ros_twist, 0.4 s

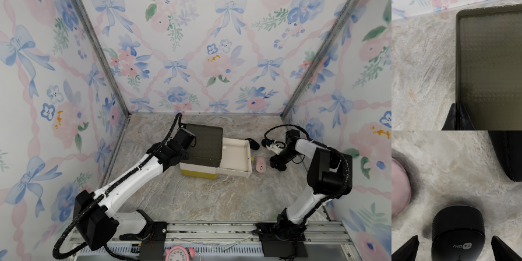R 345 -402 27, 16 -5 -99, 53 -84 13, 87. L 309 151 223, 69 -2 -72, -14 -98 -11, 5. Camera -112 85 859, 64 -1 -77, 0 -100 1

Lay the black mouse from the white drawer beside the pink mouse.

right_twist: {linear: {x: 0.000, y: 0.001, z: 0.000}, angular: {x: 0.01, y: -0.01, z: 0.00}}
right_gripper: {position: 0.088}
left_twist: {linear: {x: 0.000, y: 0.000, z: 0.000}, angular: {x: 0.00, y: 0.00, z: 0.00}}
left_gripper: {position: 0.000}
